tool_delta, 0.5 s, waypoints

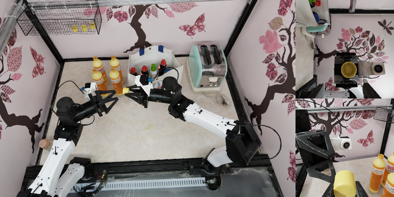R -93 635 399, -99 1 16, 16 1 99, 27. L -153 639 377, 86 1 50, 1 -100 0, 50. Camera 962, -2 87 50, 100 2 0

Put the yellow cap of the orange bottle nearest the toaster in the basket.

R500500500500500500473 L503508501499501499499
